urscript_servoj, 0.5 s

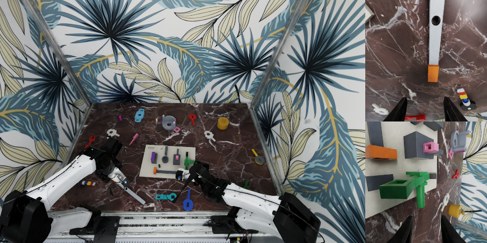R joints 50 61 20 -1 30 -56, 243 -147 82, 78 16 -60, 62 -4 79, 38. L joints -21 71 46 -59 -12 102, 209 263 81, 15 14 -98, -83 55 -5, 47. Camera -113 -65 890, 62 -1 -79, -1 -100 1
servoj([0.8687, 1.0671, 0.3414, -0.0203, 0.5303, -0.9855]) # right
rq_move(150) # right
servoj([-0.3599, 1.2418, 0.8089, -1.0280, -0.2013, 1.7877]) # left
rq_move(124) # left

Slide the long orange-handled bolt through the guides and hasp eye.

rq_move(148) # right
servoj([-0.3632, 1.2629, 0.7900, -1.0403, -0.2072, 1.8006]) # left
rq_move(126) # left
